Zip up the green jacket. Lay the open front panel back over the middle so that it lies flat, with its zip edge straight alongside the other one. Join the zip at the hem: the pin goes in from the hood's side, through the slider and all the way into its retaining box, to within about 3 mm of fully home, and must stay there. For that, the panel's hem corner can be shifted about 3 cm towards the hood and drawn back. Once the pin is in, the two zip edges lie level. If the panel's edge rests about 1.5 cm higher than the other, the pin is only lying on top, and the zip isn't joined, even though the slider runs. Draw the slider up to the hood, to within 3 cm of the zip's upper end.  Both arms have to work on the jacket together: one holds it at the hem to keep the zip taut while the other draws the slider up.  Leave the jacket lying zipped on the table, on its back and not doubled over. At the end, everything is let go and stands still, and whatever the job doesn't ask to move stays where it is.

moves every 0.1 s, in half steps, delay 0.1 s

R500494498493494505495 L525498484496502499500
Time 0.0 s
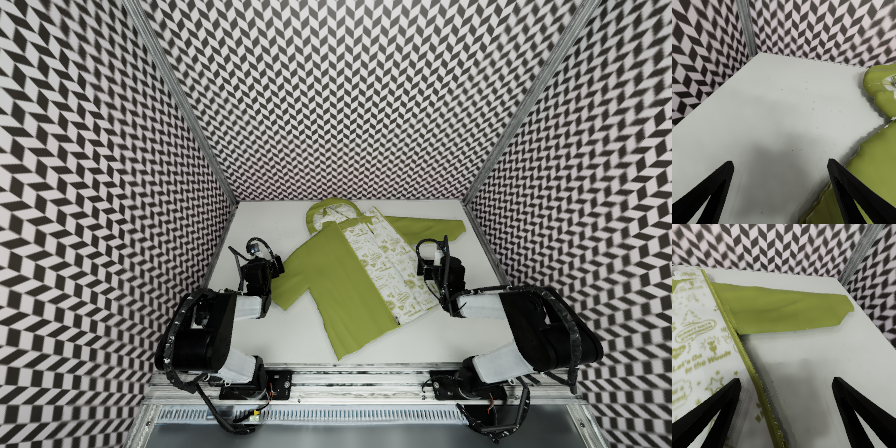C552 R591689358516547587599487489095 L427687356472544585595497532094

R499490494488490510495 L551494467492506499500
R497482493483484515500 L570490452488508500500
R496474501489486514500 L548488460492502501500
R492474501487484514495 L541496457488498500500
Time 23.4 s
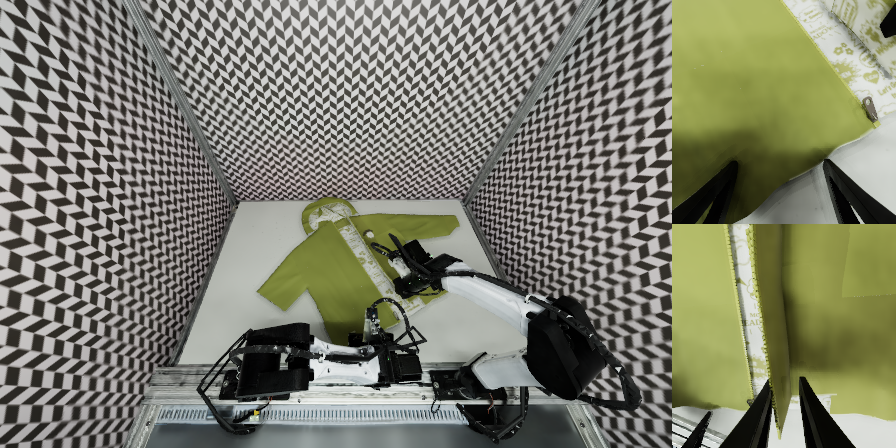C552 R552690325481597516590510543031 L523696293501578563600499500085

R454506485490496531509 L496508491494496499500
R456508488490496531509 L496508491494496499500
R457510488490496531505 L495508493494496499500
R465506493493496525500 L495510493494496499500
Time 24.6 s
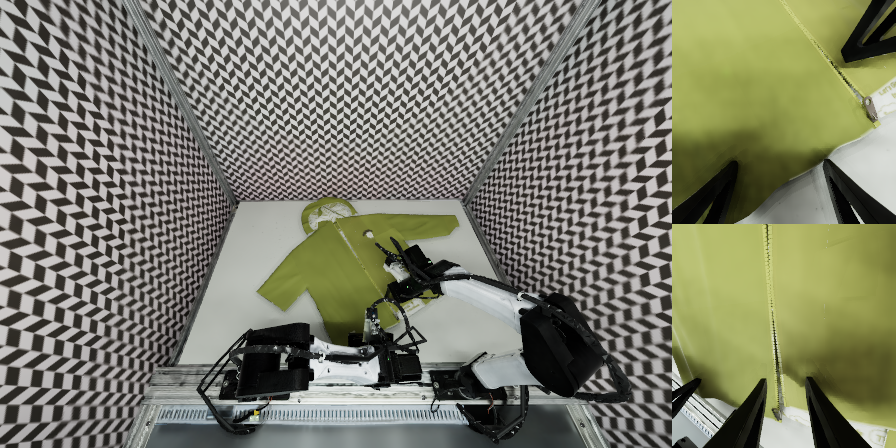C552 R545693322463593509586530541040 L523696293501578563600499500085

R484518499496496509500 L496510491494496499500
R484520499497496508500 L496510491494496499500
R484520497497496508500 L496508491492496499500
R484518497497496508500 L496508491492496499500
R486520499497496508500 L498508491492496499500
R486520497497496508500 L498508491494496499500
R486520497497496508500 L498508491494496499500
R486520497497494506500 L498508491492496499500
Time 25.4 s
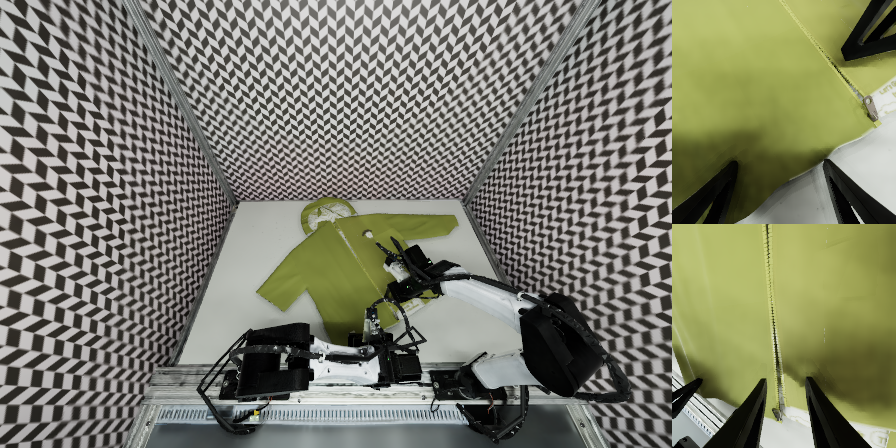C552 R545693322462592509586531541040 L522696293500578563600500500085

R486520497497494506500 L498508491494496497500
R486520497497496506500 L498508491494496497500
R489500502497496506496 L499490496492496497500
R491482504497496506500 L498470500492496497500
R501478516493494515488 L497462504494496497500
R511472528490494523490 L497456508494498497500
R523480541485492536482 L486456522499498494500
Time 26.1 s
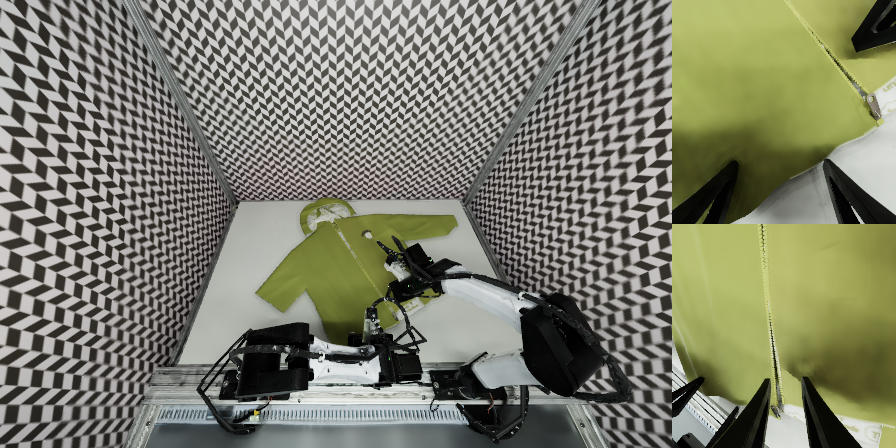C552 R547691324460591508586534539027 L521697291498581559600502500085

R529492540480486543486 L476456540503498492500
R528498536476482551480 L480466543506498491500
R524494535478480555486 L493478537508498489500
R507500520487480546500 L509488526510500490500
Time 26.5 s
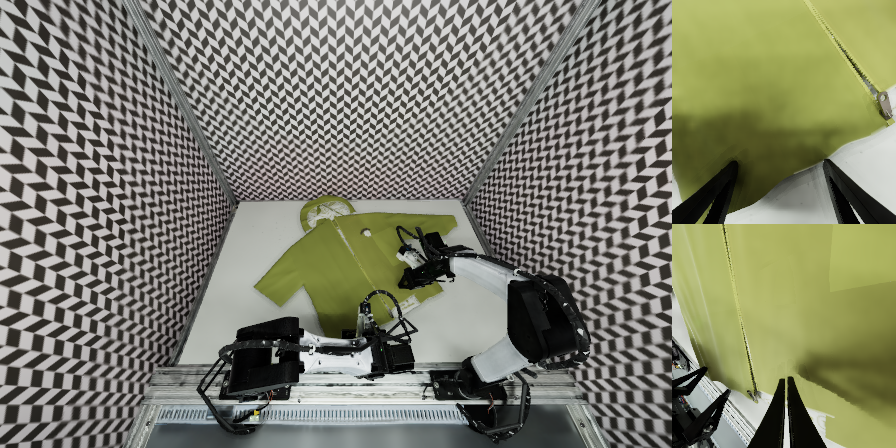C552 R557693333446584499580552531000 L516697295497582557600503502085

R491506506495480536500 L511494518510500490500
R484514489500482524500 L507498518510500492500
R484518487500486520500 L503502515509500494500
R490524486501490516500 L501500514509500496500
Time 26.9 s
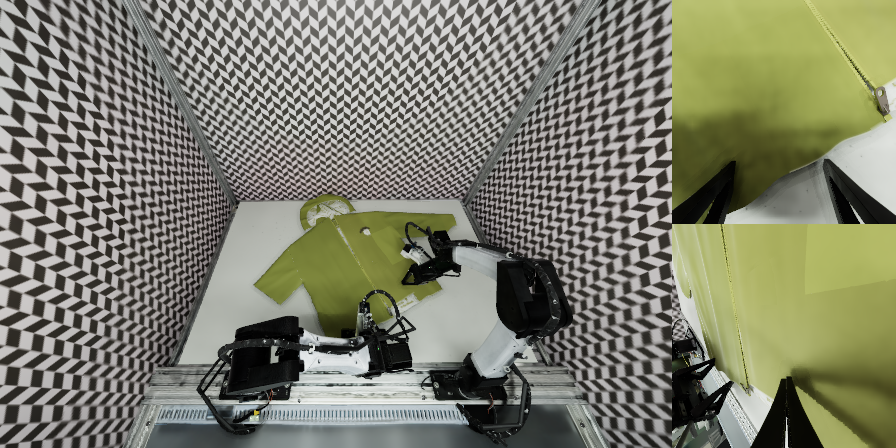C552 R558695334438578495573560534000 L517698295499582558600501500085

R491532480499492514500 L502500513507498495500
R484528477498494510500 L502500511505496495500
R476522477499494508500 L502498511505496495500
R487522469 L500498510505496495500
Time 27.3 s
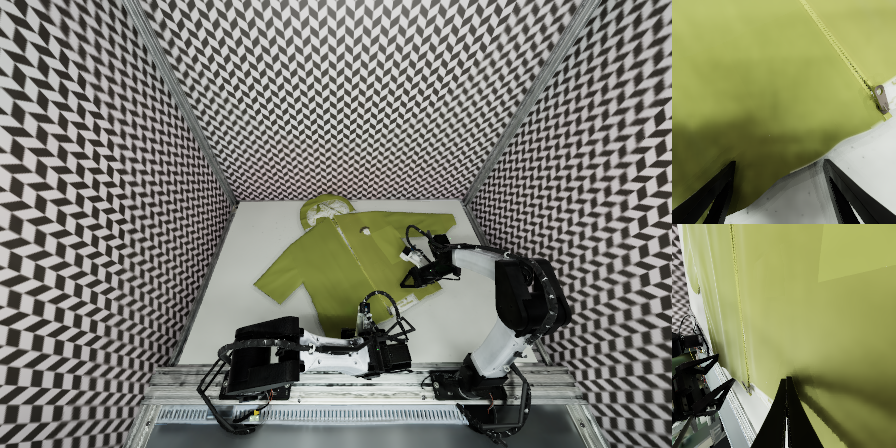C552 R557696332433574494568565534000 L517698295499581559600501499085

R500522465 L502498511505496495500
R515522464499494496500 L502498511505496495500
R524522460495494495500 L502498511505496495500
R533522455493494495500 L502498511505496495500
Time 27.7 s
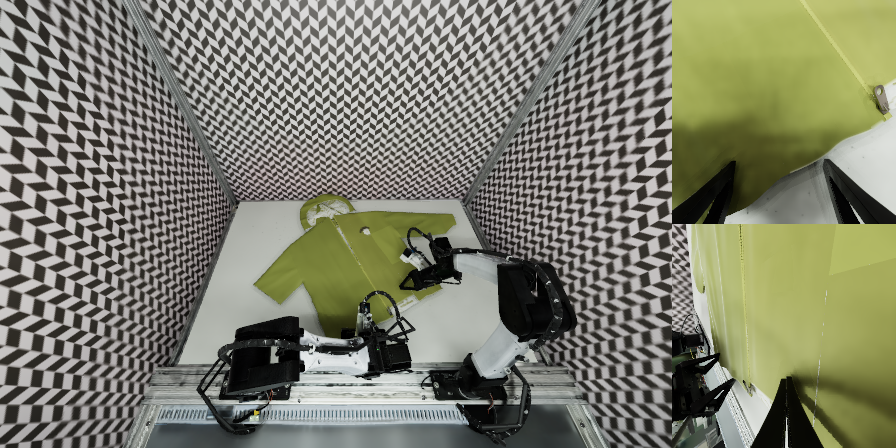C552 R557696330432573497567564537000 L517698295499581559600501499085

R537522454493494495500 L502498511505496495500
R540522450493494493500 L502498511505496495500
R538522450493494493500 L502498511505496495500
R535520452496494491500 L502498511505496495500
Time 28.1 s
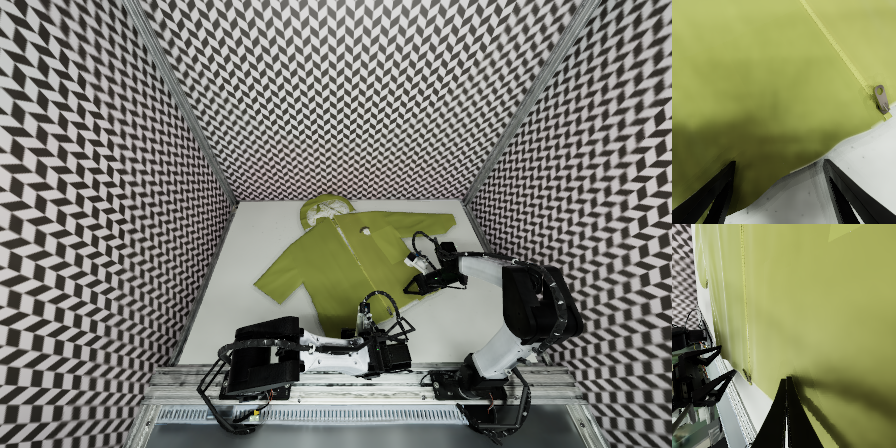C552 R560696326430571495565567536000 L517698295499581559600501499085

R534520458496494491500 L502498511505496495500
R532520459496494489500 L502498511505496493500
R525520462494494491500 L502498511503494492500
R522520457492492490500 L500498510503494492500
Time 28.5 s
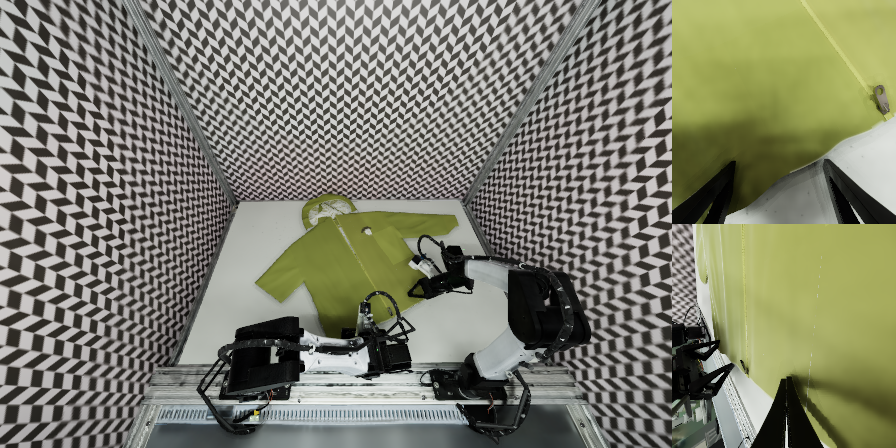C552 R563696324430571498565566538000 L517698295500581559600502498085

R523520455490494490500 L500498510503492492500
R525520452488494490500 L500498510503492492500
R528520450488496490500 L500498510503492492500
R523520451485494491500 L500498510503492492500
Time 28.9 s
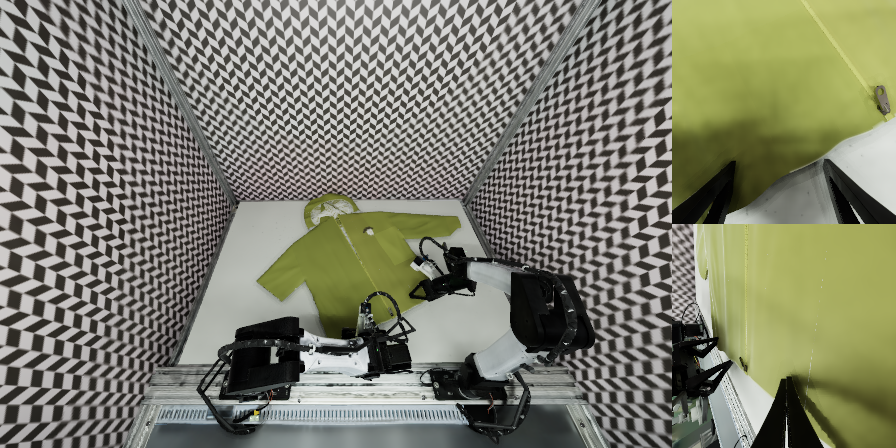C552 R564696323430571499565565540000 L518698295500581559600502497085

R521522455485494491500 L500498510503490492500
R516522456483494491500 L498498510503490492500
R516522456481496490500 L498498510503490492500
R516522456481496490500 L498498510503490492500
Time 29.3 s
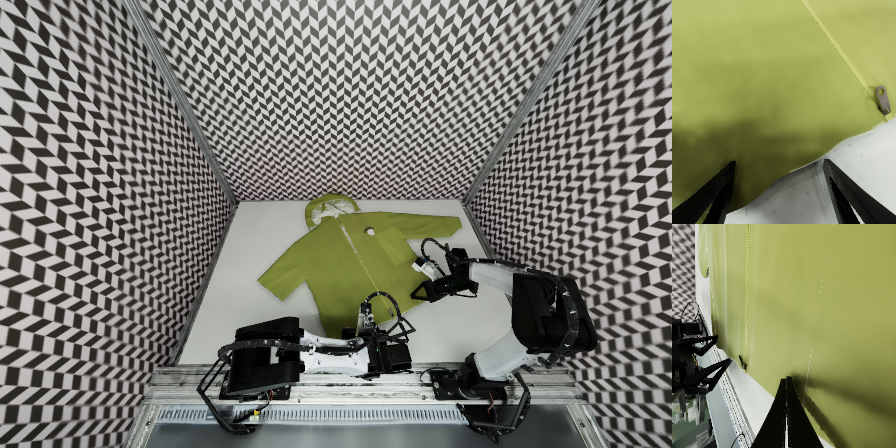C552 R564696323429571499565565541000 L518698295500581559600502497085

R516522456481496490500 L498498510503490492500
R514522456481496490500 L498498510503490492500
R514522456481496490500 L498498510503490492500
R516522458481496490500 L498498510503490492500
R516522458481496490500 L499478504503490492500
R514522456481496490500 L499460496503490492500
R514522458481496490500 L499442496503490492500
R514522458481496490500 L500424500505492493500
R514522460483496491500 L508414512508494489500
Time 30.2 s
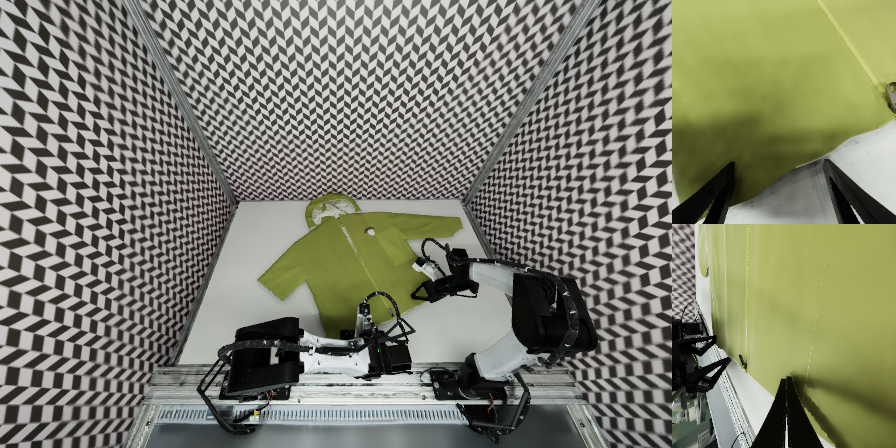C552 R565696322430571499565565540000 L515697294496582557600505500085

R514522460483496491500 L513410519509496485500
R514522460483496491500 L508424536511496484500
R513522462483496491500 L503438551511496484500
R511522461486494489500 L500460555511498486500
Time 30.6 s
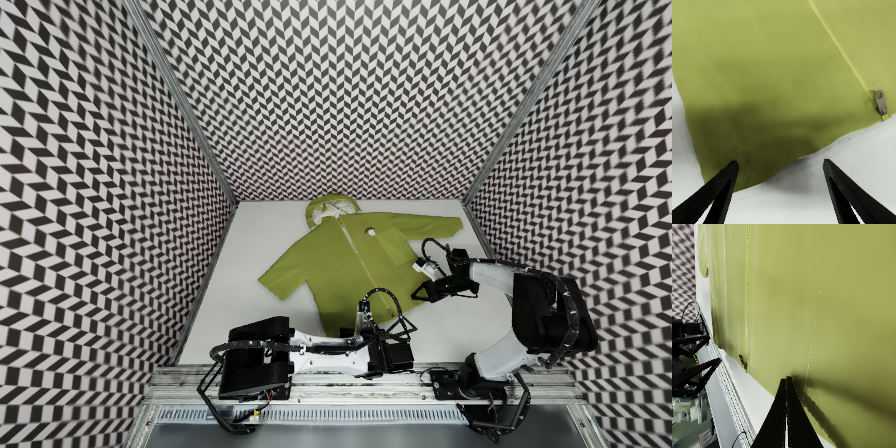C552 R565695322430571499565565539000 L515692295496583556600505501085

R511522463486494489500 L503476547511500486500
R511522465485496491500 L513490531511502486500
R511522465485496491500 L522490524513502482500
R510522467485496491500 L525484521513500482500
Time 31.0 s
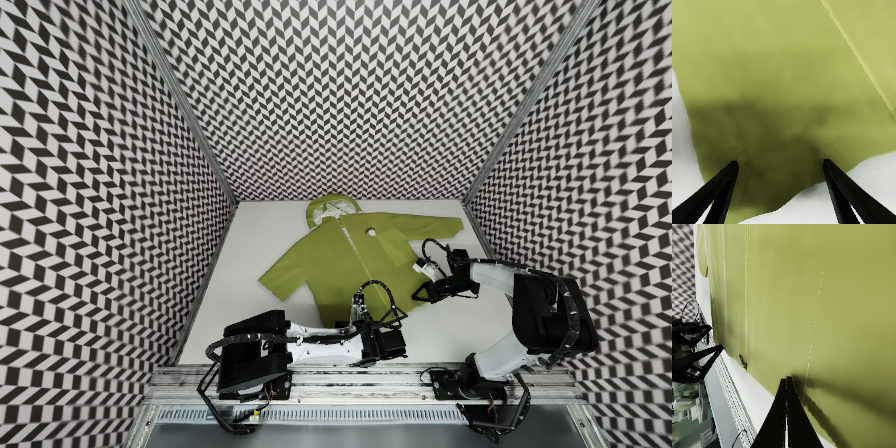C552 R565696321430571498565565539000 L512695299495583556600505501085

R510522467485496491500 L525486521513500484500
R510522467487496492500 L523488519513500486500
R510522467487496492500 L519494518512500488500
R510522467487496492500 L515492517510500492500
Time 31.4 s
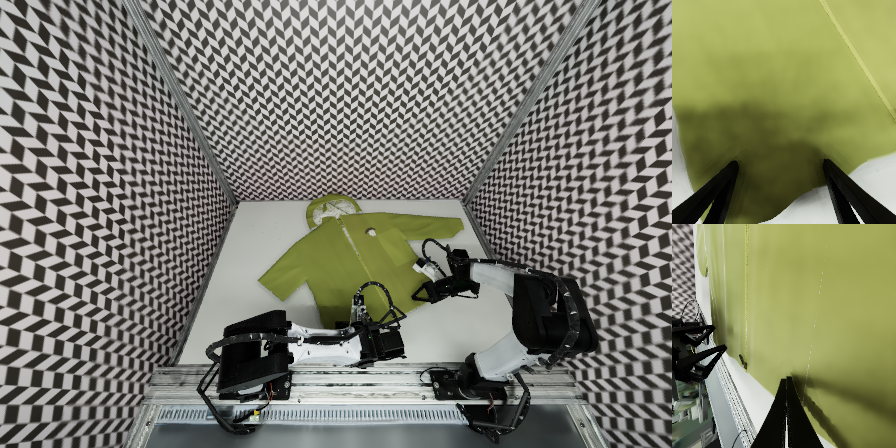C552 R565696321430571498565565539000 L513696300498582557600502501085

R510522469487496492500 L512498514509500494500
R510522469487494492500 L510502512509500494500
R510522469487494492500 L506508509509500496500
R510522469487496492500 L504508509507500497500
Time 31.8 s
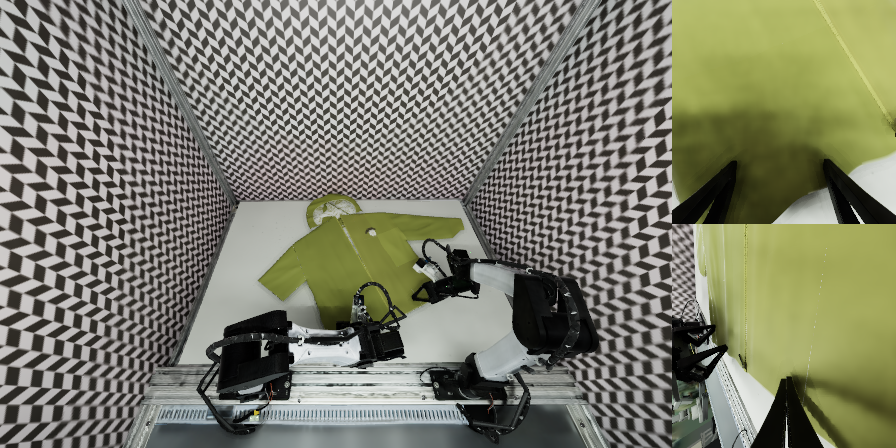C552 R565696321430571498565565539000 L514696300500581558600499501085

R510522469485496491500 L502506509
R510522469485496491500 L501506508
R510522469487496492500 L499506508
R510522469487496492500 L499506506
R510522469487496492500 L499506506
R510522469485496491500 L499506506
R510522469487496492500 L499506506
R510522469487496492500 L499506506
R504500476487496492500 L496516501
R499478482485496491500 L492526499
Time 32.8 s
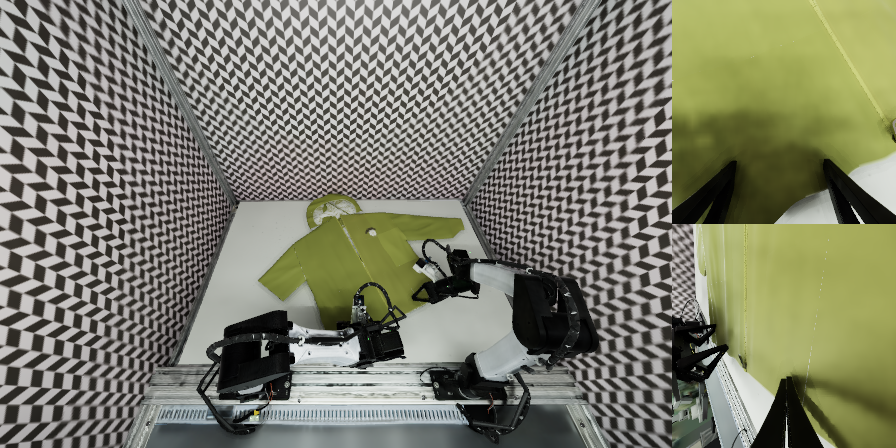C552 R565696321430571498565565539000 L514696300501581559600498502085

R495458485487496492500 L492526499
R489442492489498494500 L492524499
R472444485500502490514 L490522498
R461452483513504484510 L490522498
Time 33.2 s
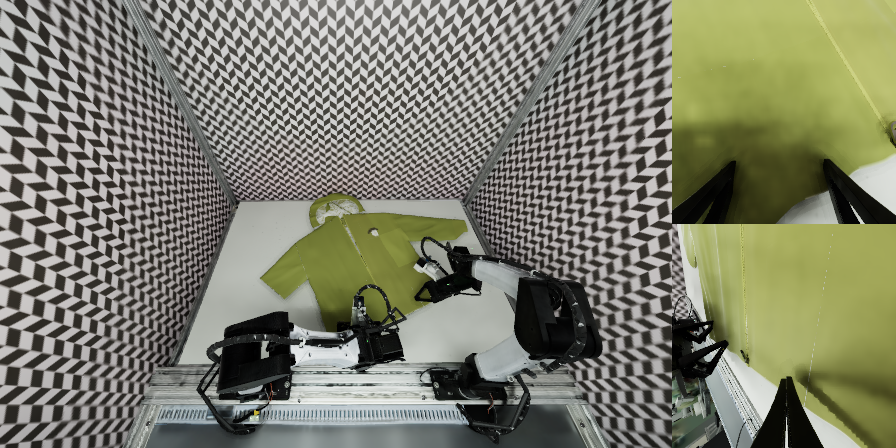C552 R566691319437577494570561537003 L515697301502579562600496501085

R454464475522508480516 L491522496
R454476475525512476507 L491522496
R457484482527516475515 L491522496
R457486490529518473510 L491522496
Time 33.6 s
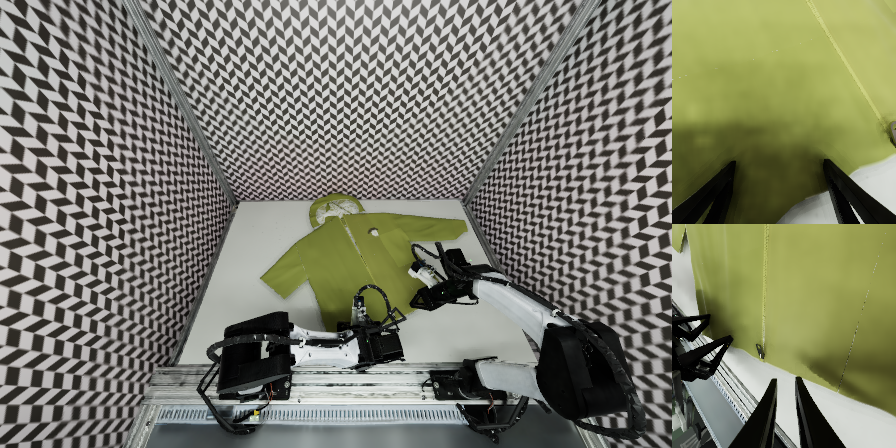C552 R559687311450586503578544544024 L515697301502579562600496501085

R458488496531520473514 L491522496
R458488498533520474509 L491522496
R472488511525520484505 L490522498
R475494514525520486500 L490522498
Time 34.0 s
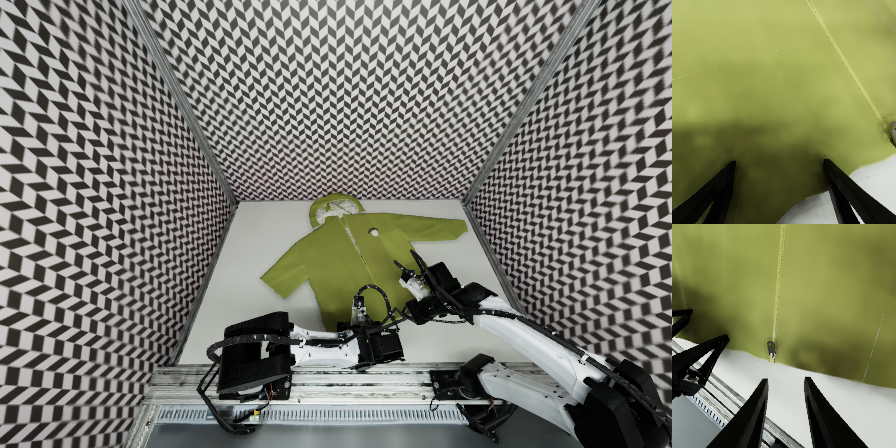C552 R553687305465592516585524548037 L515697301502579562600496501085

R476498518525520488500 L491522496
R468502508525514488500 L491522496
R469494513521510498500 L491522496
R472490517520512500494 L491522496
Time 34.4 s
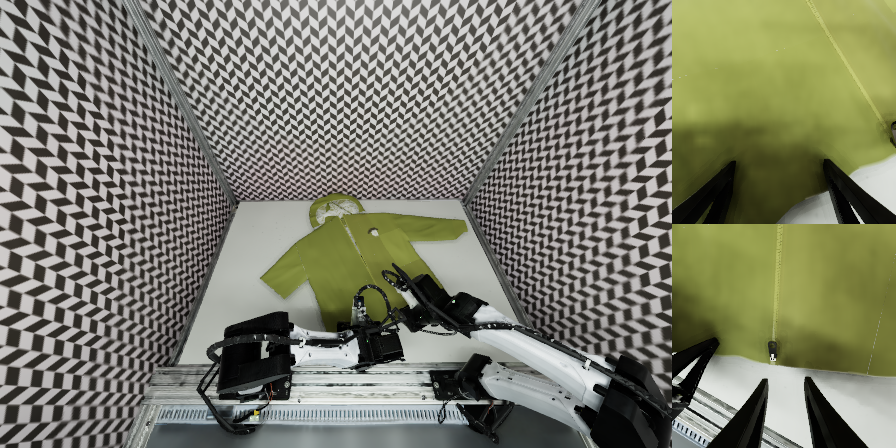C552 R552690304477594525589510544037 L515697301502579562600496501085

R472490517518510501494 L491522496
R468494510518506501500 L491522496
R466498508516506501500 L491522496
R468500506514506499500 L491522496
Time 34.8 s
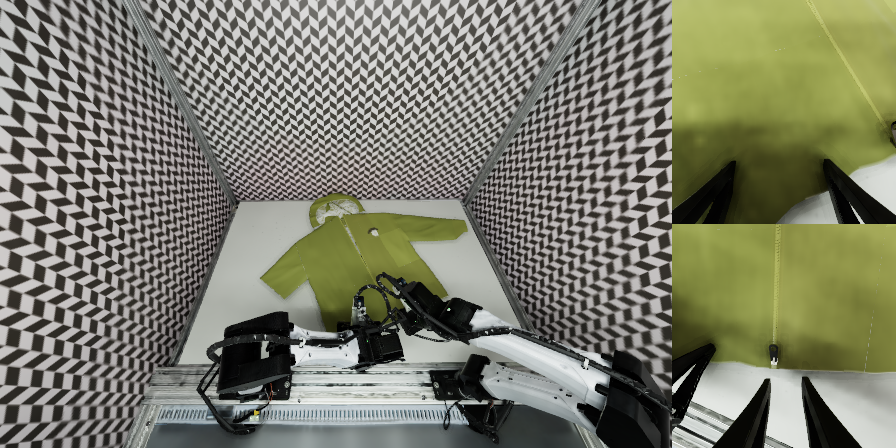C552 R551690304483593532591502542032 L515697301502579562600496501085

R468498508514506501500 L490522498
R472494511511506504500 L490522498
R475490514509504508500 L491522496497500506500
R475488514506504509500 L491522496
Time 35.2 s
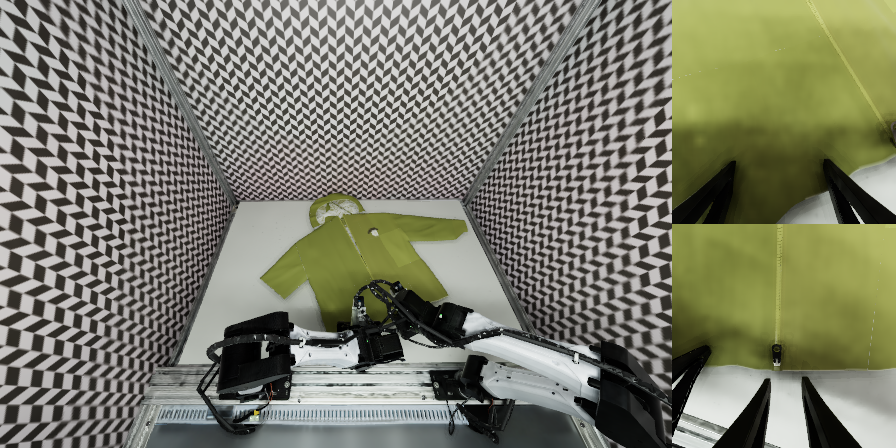C552 R550691303488592536591496540032 L515697301502579562600496501085

R473488511506502511500 L491522496
R473490511504500511500 L490522498497500506500
R472490509504498511500 L491522496497500506500
R474490507502498511500 L491522496497500506500
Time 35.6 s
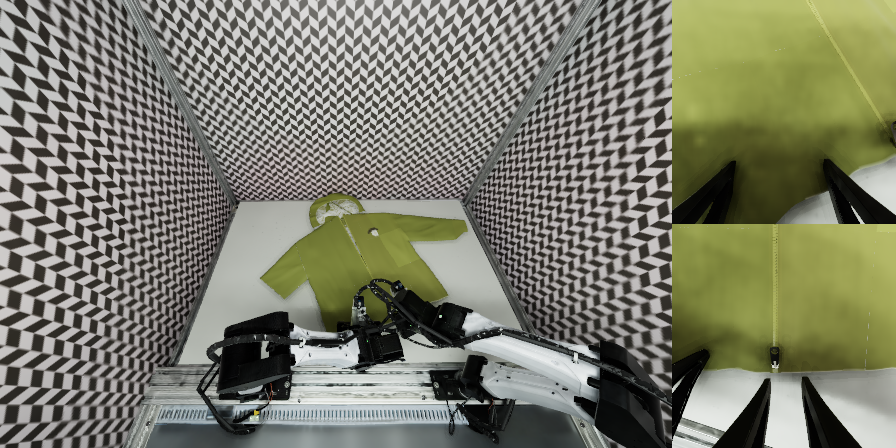C552 R550691304488592538592496539032 L515697301502579562600496501085

R479490506502498509500 L491522496497500506500
R485492503501498506500 L490522498497500506500
R487492502 L490522498497500506500
R492494501 L490522498495500505500
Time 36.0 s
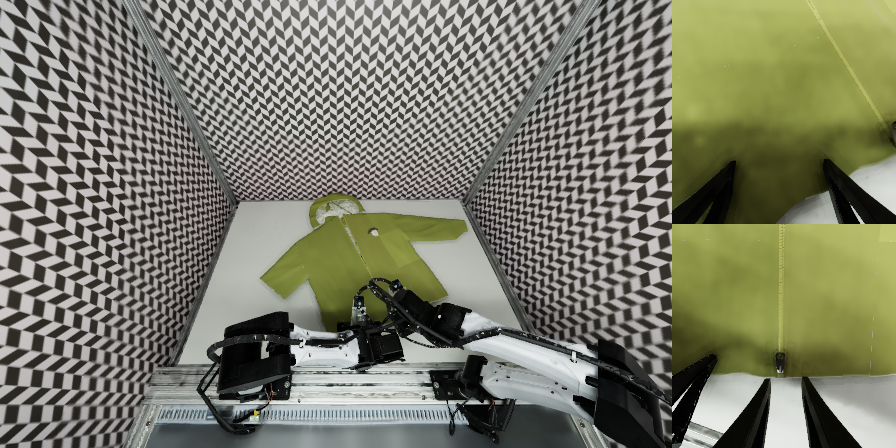C552 R548691305485591538592498540032 L515697301502578562600496501085

R494494501 L491522496495500505500
L491522496497500506500
L493522495497500506500
L491522496497500506500
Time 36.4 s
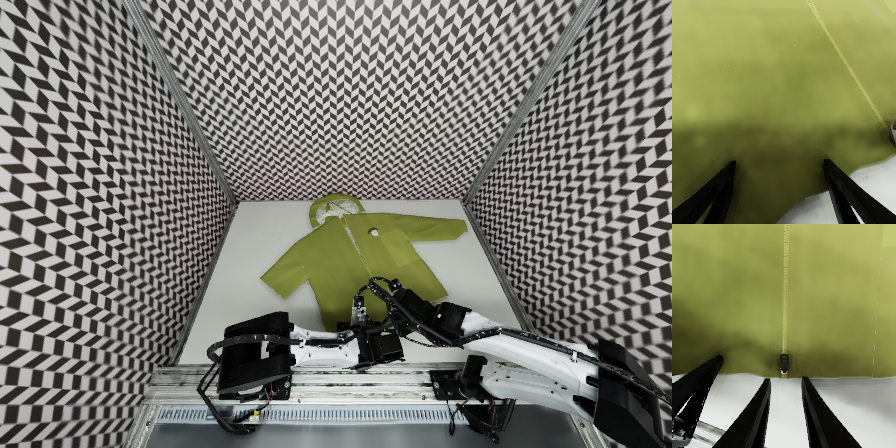C552 R547690305484591538592500540032 L515697301502578562600496501085

L490522498497500506500
L490522498495500505500
R497510506500502500500 L491522496495500505500
R492516513 L491522496495500505500
R492516513 L493522495495500505500
R491514517 L492522497495500505500
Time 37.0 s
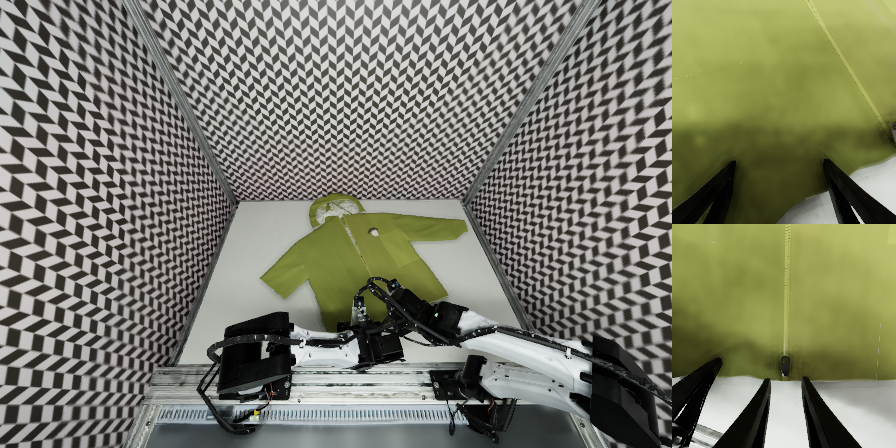C552 R546692305485592537592499540032 L515697301502578562600496502085

R493512517 L493522495495500505500
R493514517 L493522495495500505500
R497510514 L493522495495500505500
R497510514 L492522497495500505500
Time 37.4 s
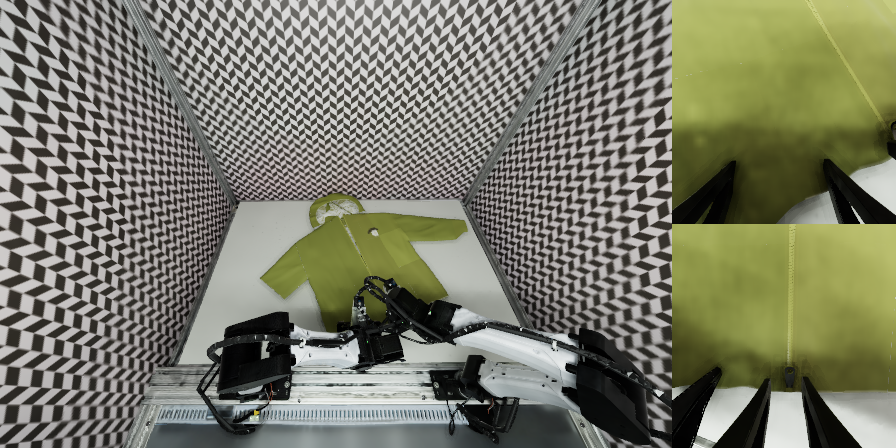C552 R544694307484591538592500539032 L515697301502578562600496502085

R499512514 L492522497495500505500
R499516516 L493522495495500505500
R499514514 L493522495495500505500
R500510510 L493522495495500505500
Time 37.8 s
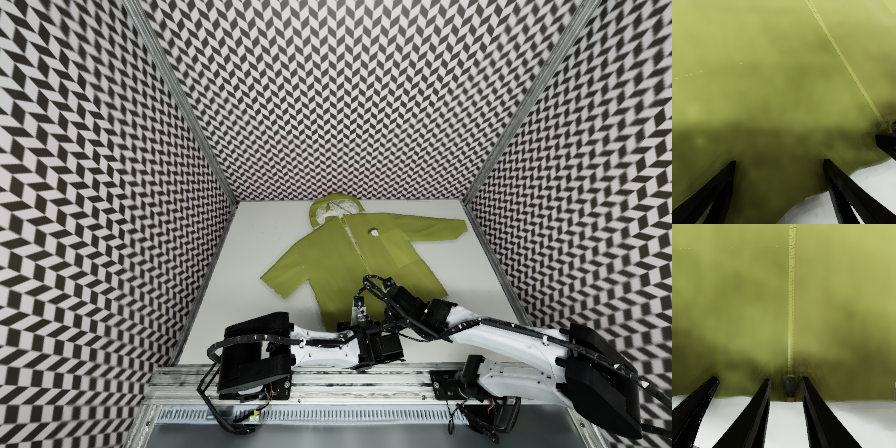C552 R544695309484591538592500539032 L515697301502578562600496502085

R503506507 L491522496495500505500
R505504505 L492522497495500505500
R506504503 L491522496495500505500
R508504501 L493522495495500505500
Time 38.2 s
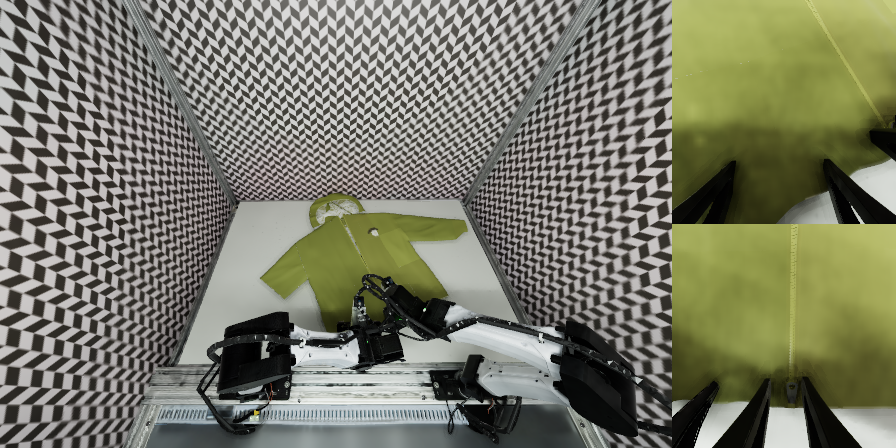C552 R543695309483591538592500539032 L515697301502578562600496502085

R506504501500502498491 L493522495495500505500
R506506499500502498491 L493522495495500505500
R507506497 L493522495495500505500
R507506497 L492522497495500505500
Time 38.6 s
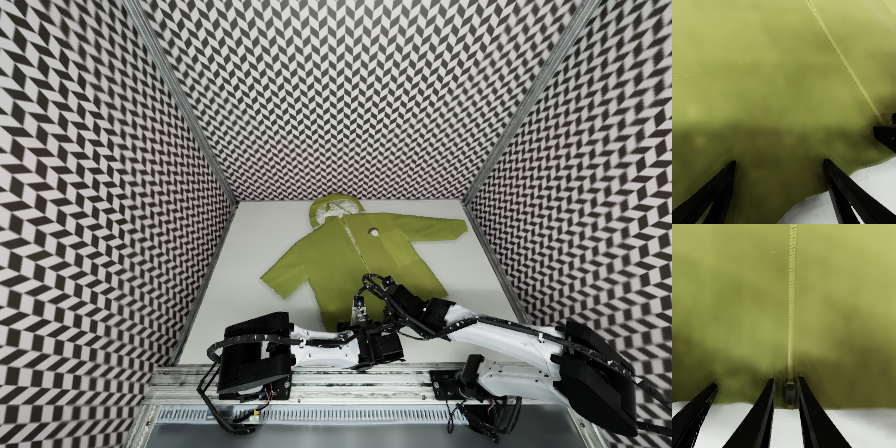C552 R543695310483591539592501539023 L515697301502578562600496502085

R507506497 L492522497495500505500
R504504499 L492522497495500505500
R502502500500502498477 L493522495495500505500
R502500500500500498477 L493522495495500505500
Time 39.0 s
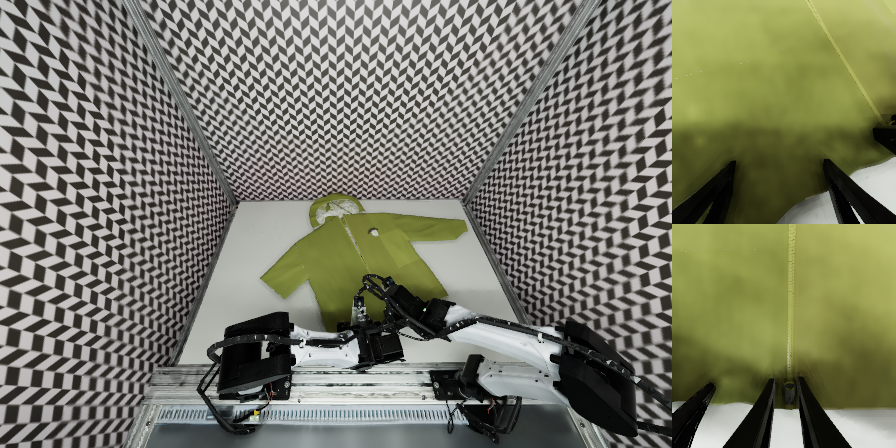C552 R544696310485591539592499539011 L515697301502578562600496502085

R498502498498500500490 L493522495495500505500
R498502498498500502491 L491522494495500505500
R499502496498500502491 L491522494495500505500
R499502496 L491522494495500505500
R497502495 L491522496495500505500
R498502498 L491522496495500505500
L491522496495500505500
L491522494495500505500
L491522494495500505500
L491522494495500505500
L491522494495500505500
R495494505 L491522496495500505500
R494488511 L491522496495500505500
R484486532 L491522496495500505500
R474484550 L491522494495502505500
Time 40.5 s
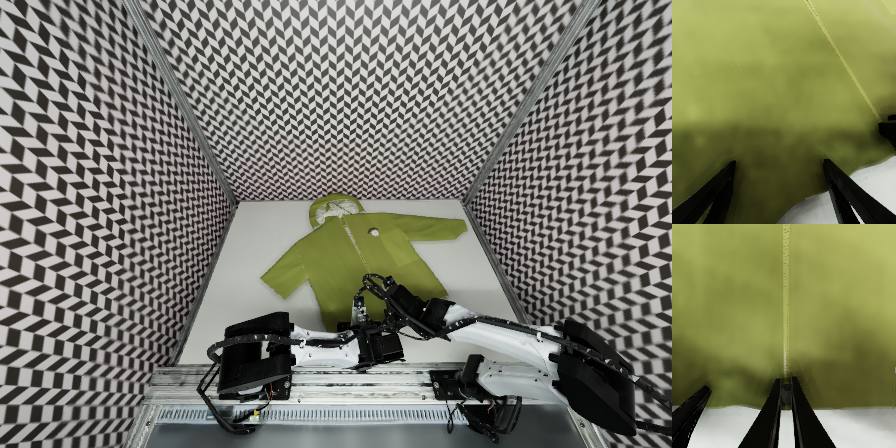C552 R544696311485591539593499538010 L515697301502578562600496502085

R467484569 L491522494495502505500
R461484580504494503491 L491522494495502507500
R456484585506492503491 L489522494494502509500
R453482591506492503491 L489522492494502509500
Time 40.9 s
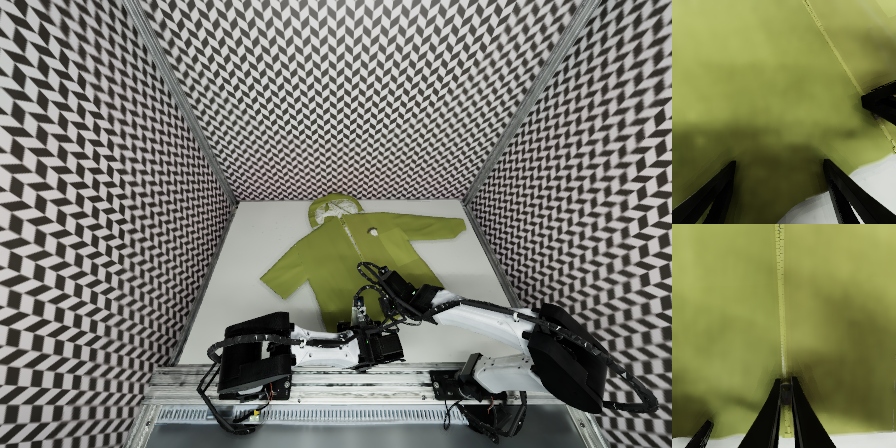C552 R540696321487592538594499535010 L515697301503578563600494503085

R463484566506492503491 L489522492494502509500
R463484566506492503491 L489522494494502509500
R463484570506492503491 L487522495494502509500
R466484561506492501491 L487522495494502509500
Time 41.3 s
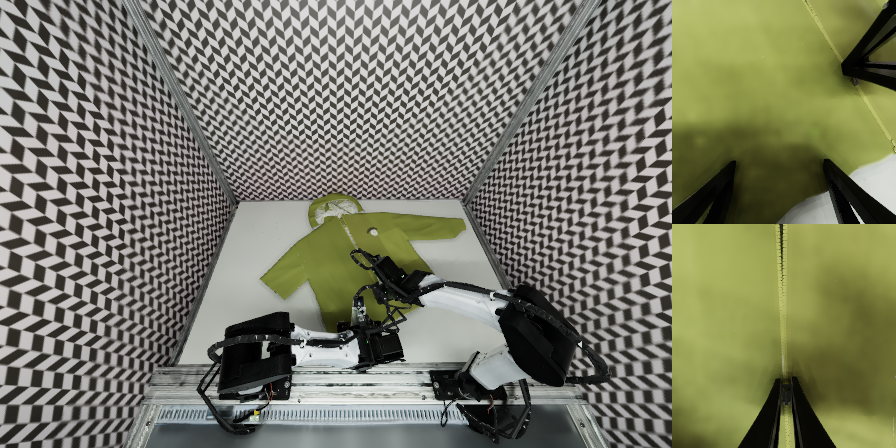C552 R536696331486592538593499536010 L515697301503578563600494503085

R463484568506492503491 L489522494494502509500
R462484572506492501491 L489522494494502509500
R468484563508494501491 L489522494494502509500
R463484568508494503491 L489522494494502509500
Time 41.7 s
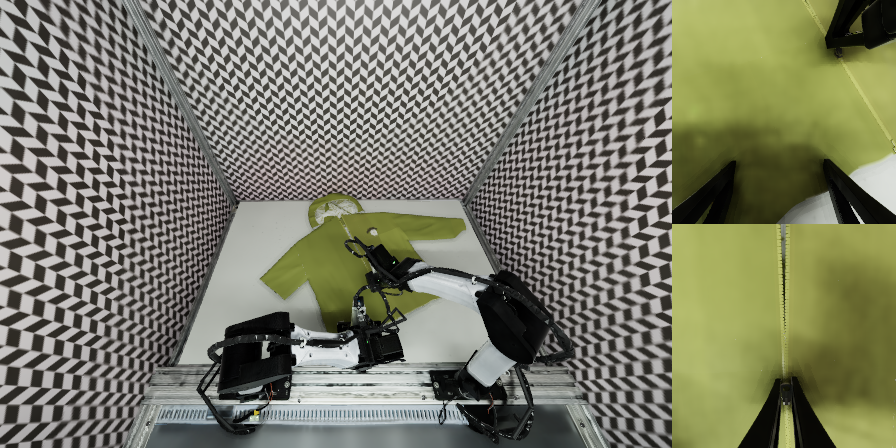C552 R532696341486592538593499536010 L515697301503578563600494503085

R464484573508494501491 L489522494494502509500
R468484565508494501491 L489522494494502509500
R463484570515494505491 L487522494494502509500
R464484575521494508491 L487522494494502509500
